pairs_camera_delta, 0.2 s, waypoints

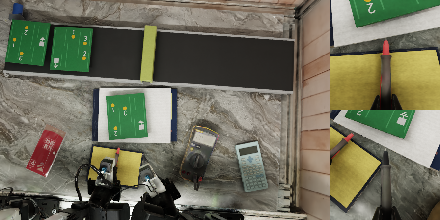R -33 208 865, -27 -47 84, 89 -46 3, 12. L -170 199 924, 17 -54 82, 97 21 -6, 12. Camera 981, -1 -11 -99

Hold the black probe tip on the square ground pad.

R: position x=+0 y=+0 z=+0 grip=-12 | L: position x=-1 y=+2 z=+13 rotation rx=-0.5 ry=-2.4 rz=+0.3 grip=-12
